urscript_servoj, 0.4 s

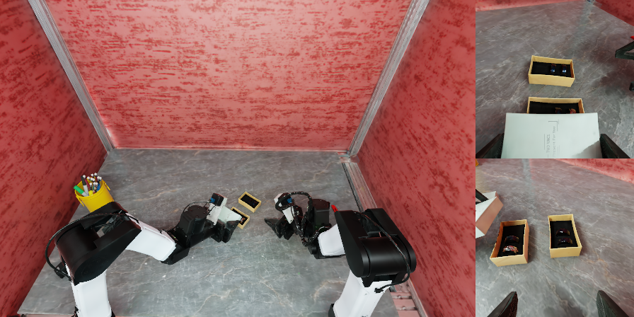R joints 5 102 26 45 -40 -18, 356 -168 61, 60 69 -41, 75 -66 -1, 63. L joints -42 108 38 44 0 -10, 341 -4 63, 67 -60 -44, -61 -78 14, 79. Camera -117 -52 815, 71 1 -71, 2 -100 0
servoj([0.0854, 1.7744, 0.4596, 0.7828, -0.6930, -0.3227]) # right
rq_move(87) # right
servoj([-0.7266, 1.8836, 0.6705, 0.7701, -0.0043, -0.1670]) # left
rq_move(44) # left

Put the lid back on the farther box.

rq_move(85) # right
servoj([-0.7258, 1.9123, 0.6964, 0.7746, -0.0044, -0.1685]) # left
rq_move(52) # left
